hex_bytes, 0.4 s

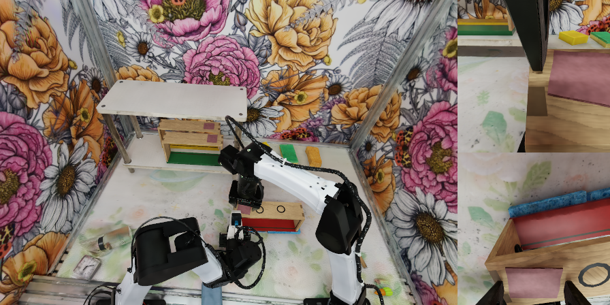R 76 660 389, 1 100 -1, 97 -2 -22, 55. L 46 737 379, 1 19 98, 100 1 -1, 7. Camera 790, 3 72 69, 100 -4 0

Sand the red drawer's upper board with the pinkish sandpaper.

80280080B800800800A5F800800800800800800FFF
